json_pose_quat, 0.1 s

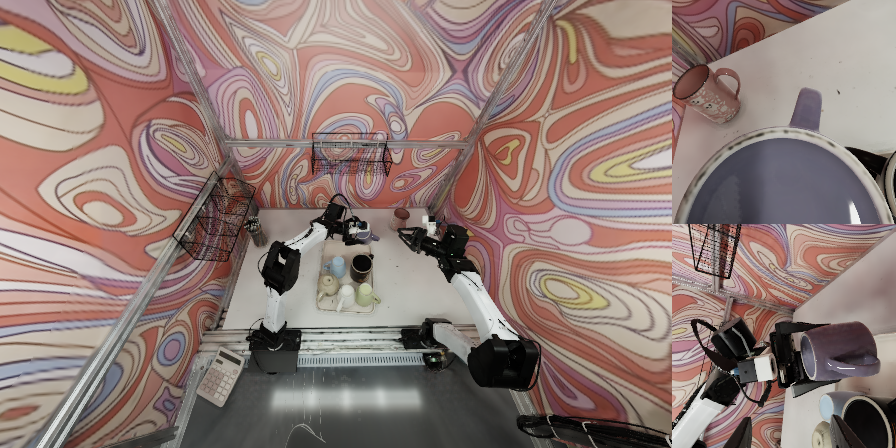R 321 -196 307, 65 73 -21, 11 -37 -92, 46. L 404 -62 190, 11 -86 -51, -94 9 -34, 84. Camera -121 71 903, 63 -1 -77, -1 -100 1
{"right": {"position": [0.321, -0.196, 0.307], "rotation": [0.542, -0.762, 0.152, -0.320], "gripper": 0.046}, "left": {"position": [0.404, -0.062, 0.190], "rotation": [0.247, 0.520, -0.694, 0.432], "gripper": 0.084}}

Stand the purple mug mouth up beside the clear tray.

{"right": {"position": [0.303, -0.182, 0.313], "rotation": [0.574, -0.759, 0.162, -0.262]}, "left": {"position": [0.396, -0.064, 0.230], "rotation": [0.244, 0.479, -0.687, 0.489], "gripper": 0.042}}
